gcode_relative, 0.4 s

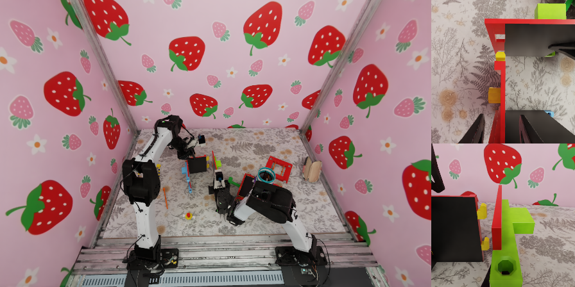R 345 43 96, 99 16 -2, 16 -99 0, 5. L 416 159 159, 8 -48 -87, -99 -17 0, 36. Camera -132 66 863, 67 -2 -74, -2 -100 1

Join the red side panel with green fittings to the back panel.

T1 G91 G1 X0.0 Y0.1 Z0.7 A0.2 B-0.1 C-0.1 S0.0
T2 G91 G1 X0.1 Y-5.7 Z-12.3 A-0.1 B0.5 C-0.1 S34.3
